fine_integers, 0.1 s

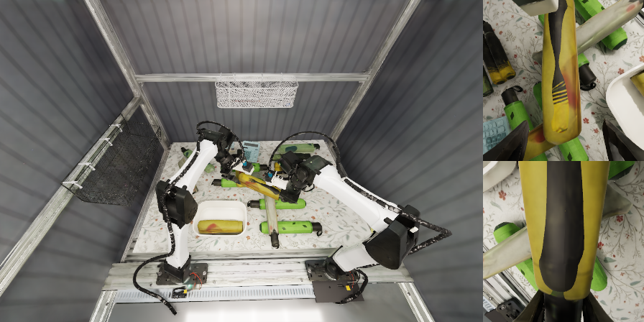R 256 -134 163, 7 13 -99, 86 -51 -1, 33. L 345 52 207, -15 -58 -80, -84 50 -20, 69. Camera -53 57 795, 63 -1 -77, -2 -100 -1
25569,-13408,16280,-26554,-15081,-1950,3315,34532,5232,20725,12310,-23345,6436,6900

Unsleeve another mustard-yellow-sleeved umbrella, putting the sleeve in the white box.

25565,-13411,16274,-26555,-15079,-1946,0,34322,3403,18219,12321,-23274,6821,7000
